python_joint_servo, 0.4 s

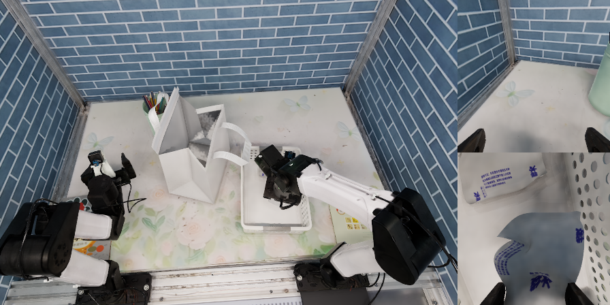R joints 34 80 50 -50 12 50, 234 -193 82, 26 -9 -96, -31 -95 0, 54. L joints -3 88 12 67 -21 -2, 358 348 132, 94 31 -16, 31 -95 -1, 92. Camera -113 -20 860, 55 -2 -83, -6 -100 -1
right.servo_j([0.595, 1.404, 0.865, -0.866, 0.214, 0.879])
right.gripper.move(0.054)
left.servo_j([-0.049, 1.543, 0.203, 1.177, -0.367, -0.044])
left.gripper.move(0.092)

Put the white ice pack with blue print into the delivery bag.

right.servo_j([0.574, 1.374, 1.281, -1.208, 0.161, 0.936])
right.gripper.move(0.012)
